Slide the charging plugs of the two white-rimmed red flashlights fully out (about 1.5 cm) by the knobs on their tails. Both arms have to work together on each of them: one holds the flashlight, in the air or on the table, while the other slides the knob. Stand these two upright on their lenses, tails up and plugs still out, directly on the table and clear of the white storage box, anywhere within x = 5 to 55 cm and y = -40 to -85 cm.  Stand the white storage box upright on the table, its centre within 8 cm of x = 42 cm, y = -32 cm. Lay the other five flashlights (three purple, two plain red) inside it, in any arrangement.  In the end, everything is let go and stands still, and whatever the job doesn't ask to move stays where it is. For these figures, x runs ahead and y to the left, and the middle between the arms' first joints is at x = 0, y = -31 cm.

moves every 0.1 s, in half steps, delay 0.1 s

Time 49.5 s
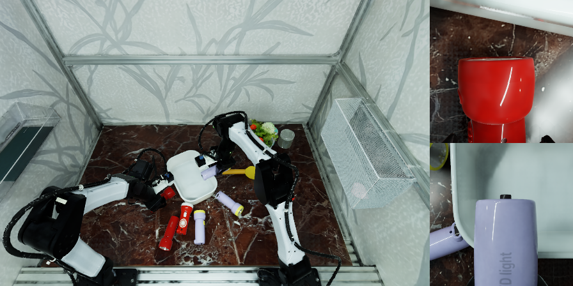C550 R498693372468593481452501588036 L442717354527594522566499425060

L498514497500496500494
L495512491
L495514489
L494514487
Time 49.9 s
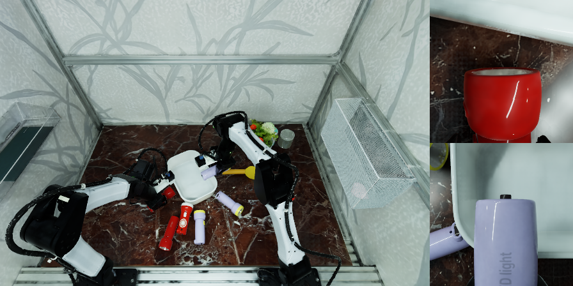C550 R498693372468593481452501588036 L442717355528593525566500425055

L493514485
L494512487495498503494
L496506493497500502494
hold
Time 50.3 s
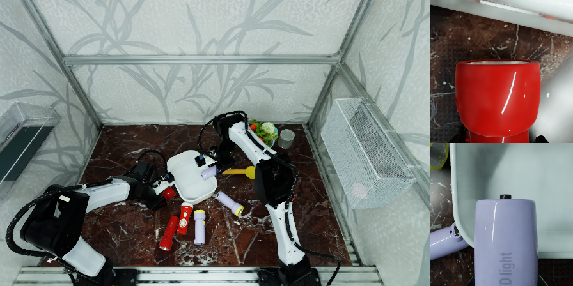C550 R498693372468593481452501588036 L442719354527593523567499426051

hold
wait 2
L499500498500500500494
L499500498500500500494
hold
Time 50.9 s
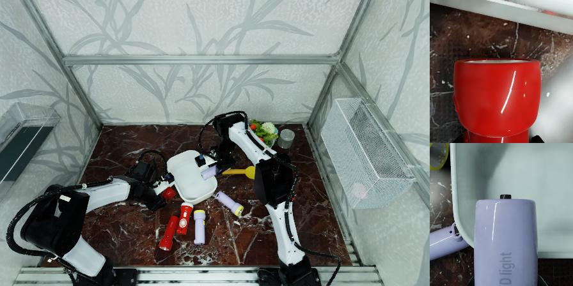C550 R498693372468593481452501588036 L442719354527594523567499426045

hold
hold
hold
L500500500500500500460
L500500500500500500460
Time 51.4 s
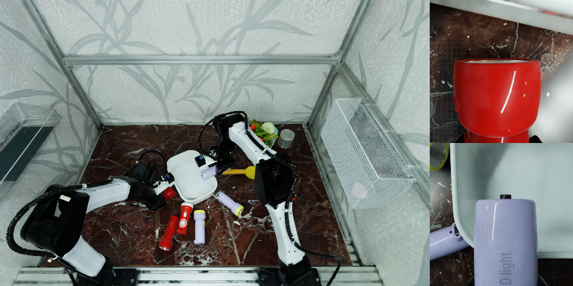C550 R498693372468593481452501588036 L442719354527594523567499426041

L500500500500500500464
L500500500500500500464
L500500500500500500464
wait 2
L500482500
L500466500
L500436500
L503408505
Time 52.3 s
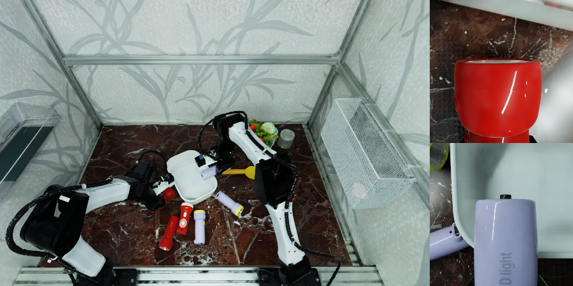C550 R498693372468593481452501588036 L441718352526594521567498426037

L506408513506500499490
L507406519508502498490
L505410516502504499490
L505408516500506500490
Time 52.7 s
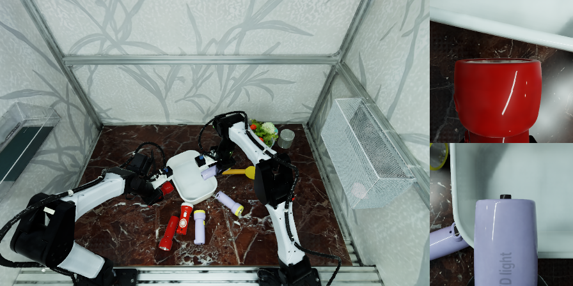C550 R498693372468593481452501588036 L442706354526594522567499426037

R484502493 L510404531502512499490
R467504488 L512408539502520499490
R457506484 L513422541499522498490
R438510472 L511458545496524498490
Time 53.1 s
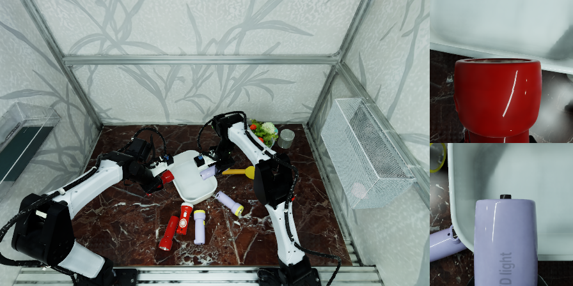C550 R496693372468593482452501588036 L444692361526594523563501422037

R425516466 L511486545493526497490
R427518465 L513500544495526496490
R438544468 L514506538500524496490
R453568473496506498490 L513504532503520493490
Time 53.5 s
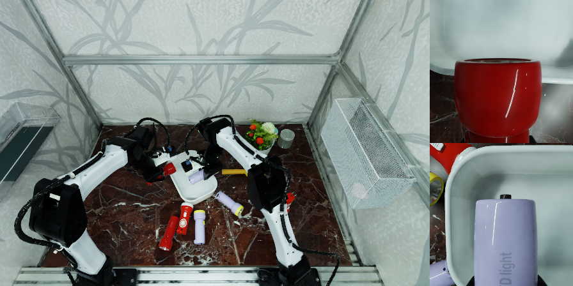C550 R484693367468593482450499586036 L444691368527595517555499416037

R463580478496506498490 L513502529505518492490
R477584493 L511494526505512492490
R487586506 L511488522505508492490
R496580509 L510482517506506491490
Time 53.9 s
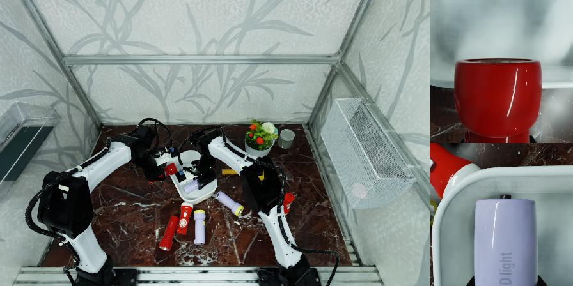C550 R480705362469593480451502587036 L445695370528595514549498413037

R500570512 L512482516506504491490
R499550510 L511482514506502491490
R498536508 L509482515505502492490
R501522506 L508484514505502492490
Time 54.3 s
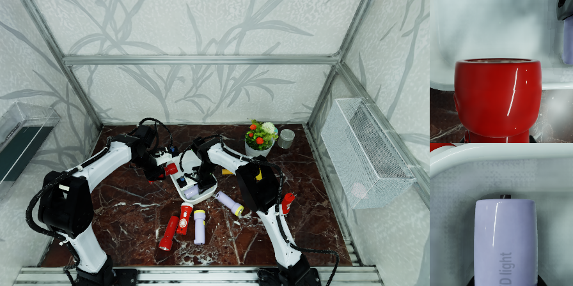C550 R480714363469593480451502587036 L445694371529595514548498412037

R502516503 L506488510504502495490
R504514500 L504498502
R506514499
R508514498497502499514
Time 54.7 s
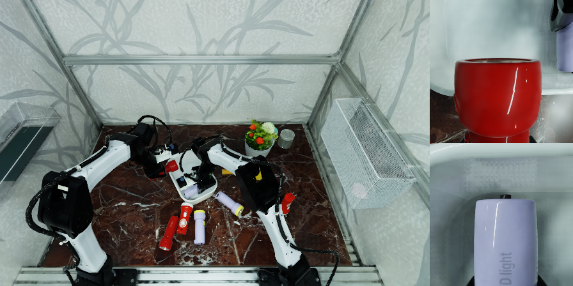C550 R479715364467593482451499587036 L446692372531594516547499412037

R508514498496502498509
R508512498497502499508
R504508500
R503506498
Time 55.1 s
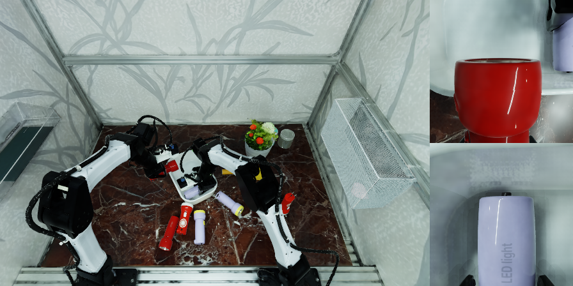C550 R480716363468593482451500587045 L446692372531594516547499412037

hold
hold
hold
hold
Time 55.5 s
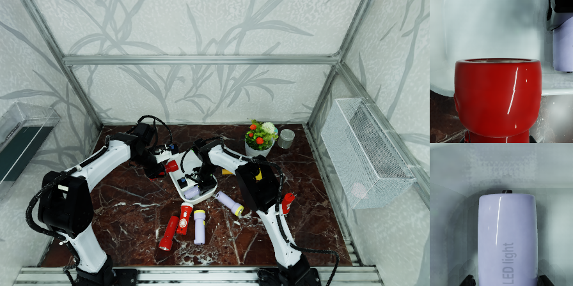C550 R480717363467593482451500587045 L446692372531594516547499412037

R502474499
R502448499
R502418499
R499394503
R498386501
R510380496502508499500
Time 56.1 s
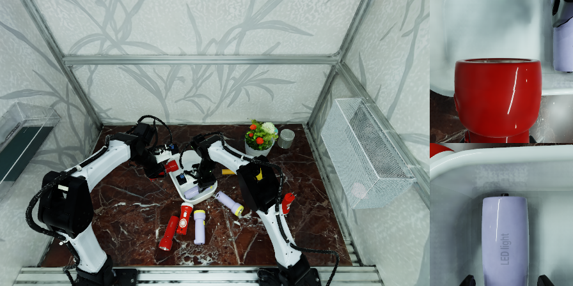C550 R479710364468593481452502587045 L446692372531594516547499412037

R517376494501514497500
R521376492502518496500
R534394494507530496500
R544418492509540495500
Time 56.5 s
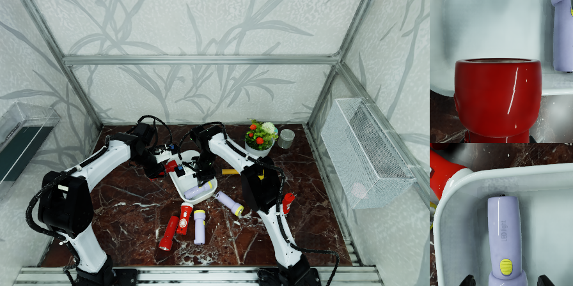C550 R480698364468593481457504590045 L446692372531594516547499412037

R554446488507550493515
R553464498510554494515
R549476503513556494509
R546478507517558497500
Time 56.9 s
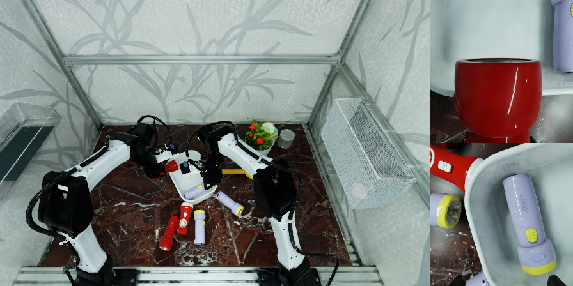C550 R489693359469594485479509597059 L446692372531594516547499412037

R546478507520558497500
R545478508522558501500
R545482508523558503500
R546486507521558504500
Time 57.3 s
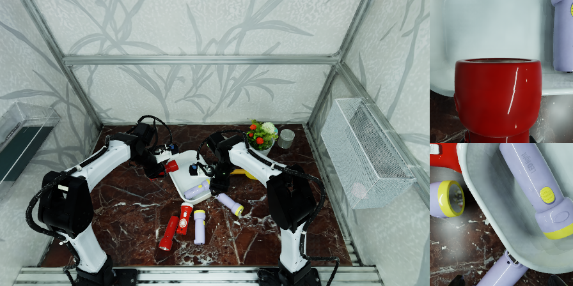C550 R498696355471596493507509599059 L446692372531594516547499412037

R545488505521560504500
R545490505522560505500
R544494503522558505500
R539492507523552507500
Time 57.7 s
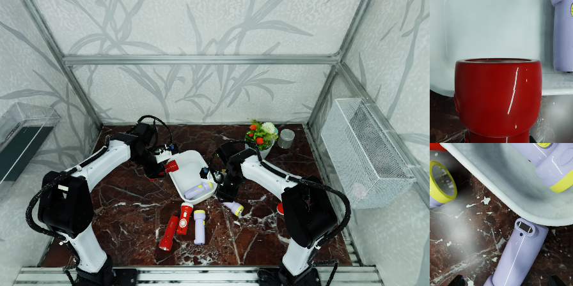C550 R506700349472596503534507594059 L446692372531594516547499412037

R530488515523544507500
R520486518523536507500
R517484520520530506500
R514482519520526506500
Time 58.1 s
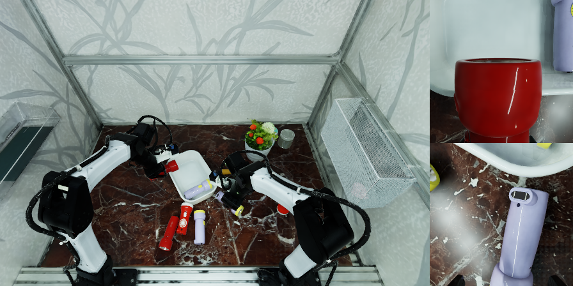C550 R512703346473596511553505585059 L446692372531594516547499412037

R514480519519522505500
R510478520519518505500
R508478521519516505500
R510480520519516505500
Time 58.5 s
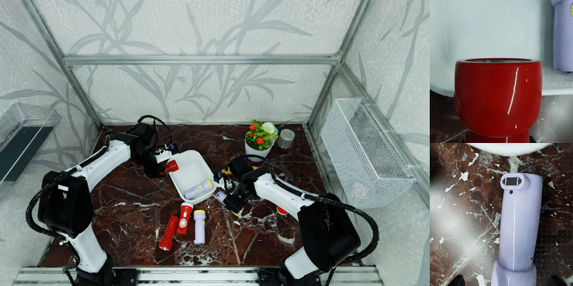C550 R515704345473595514560505580059 L446692372531594516547499412037

R511482519518516503500
R510480520518514503500
R505476523518510503500
R501474525518506503500
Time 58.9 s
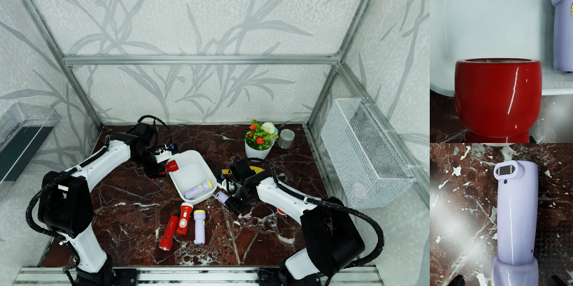C550 R516706344474595516565505576059 L446692372531594516547499412037

R500472526517504501500
R501472525517504501500
R500472523517504501500
R499476522515502502500
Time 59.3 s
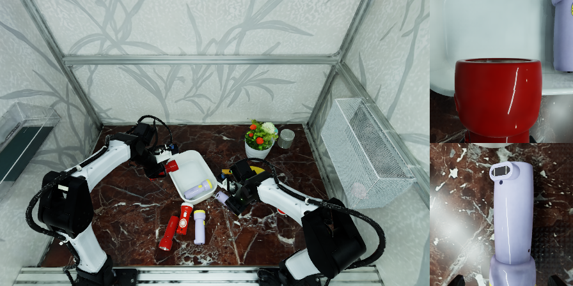C550 R517705344474595519566503575059 L446692372531594516547499412037

R498484515510502501500
R498494508
R499498503
hold
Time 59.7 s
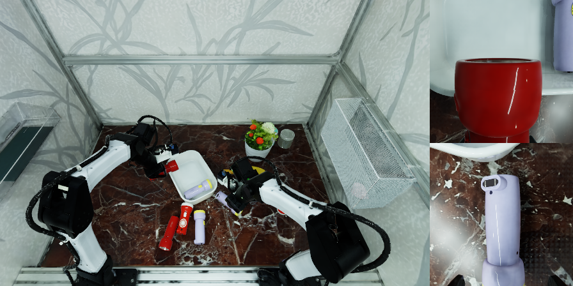C550 R517703347474593524567500574059 L446692372531594516547499412037

hold
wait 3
R491518505 L514500519
R485538509 L527498537
R481558511 L545496559
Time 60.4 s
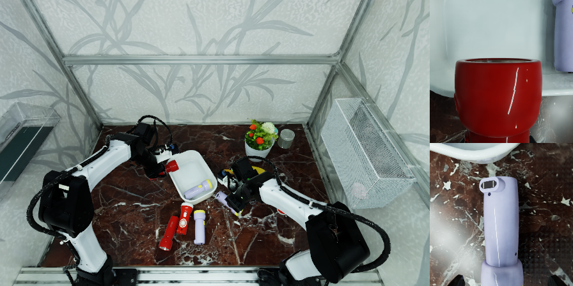C550 R516703348473593526568499574059 L447693374531594515547499412037

R482574509 L557492563
R486568504 L553492552
R487556506 L551504546
R487546506 L552514543
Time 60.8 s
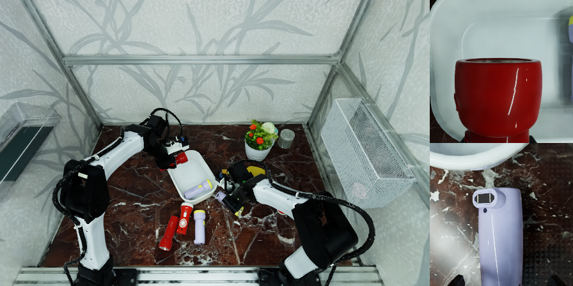C550 R514711350474593525568500574059 L455693384532593517546500411037

R490544504 L552520543
R495540499 L542542531
R497536495 L528560516
R498532492 L516566511
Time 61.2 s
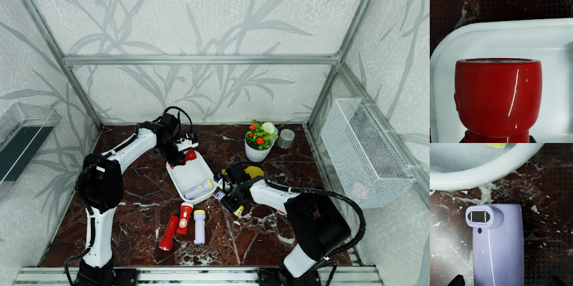C550 R512715352473593526568499573059 L463699391531594515546499411037

R501528490496498498494 L507572507
R502526487495498496494 L503578505
R505526485493498497491 L501568502
R505524485493498497494 L503556505
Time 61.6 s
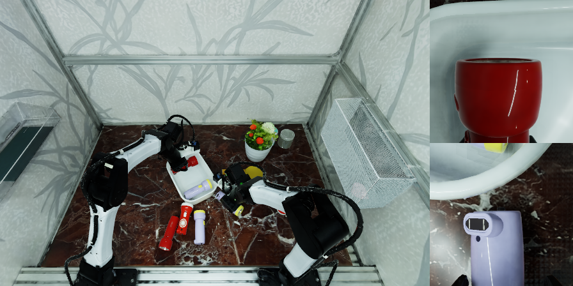C550 R512715352472592527568499573053 L464711390530594513547498412037

R505524485492498495490 L504538510505498497490
R503520486493498497493 L504526510505498497490
R501512490496498498460 L502514508
R500506493499500498460 L502508503
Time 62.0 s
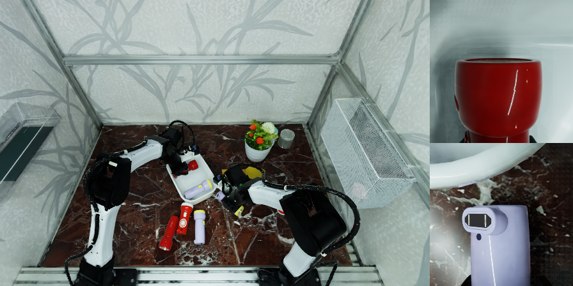C550 R512718351473593525568499574039 L464717390531594515547499412037

R500502496499500498465 L501506502
R500502496499500498465 L500508500
R501484497498500501465 L501506497499498498514
R501468497 L501508497497498499508
